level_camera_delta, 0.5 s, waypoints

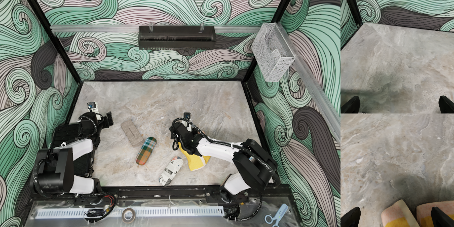R 72 845 469, -4 66 75, 100 9 -2, 87. L -367 819 544, -13 45 88, 99 -5 17, 93. Camera 933, 0 83 56, 100 -1 0

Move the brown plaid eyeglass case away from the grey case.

R378508415467533498498
